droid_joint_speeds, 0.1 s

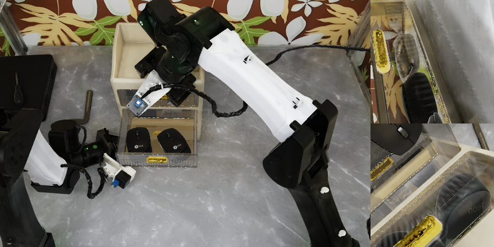R joints 45 128 142 -77 -2 -100, 361 65 225, 30 34 -89, 51 73 45, 76. L joints -5 110 22 59 47 116, 334 151 34, 53 -78 -33, -14 30 -94, 0. Camera -125 4 779, 57 0 -82, 0 -100 0

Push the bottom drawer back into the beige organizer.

[-0.01, -0.01, 0.11, -0.11, -0.01, 0.00, 0.21, 0.01, -0.20, -0.25, -0.03, 0.08, -0.02, 1.00]
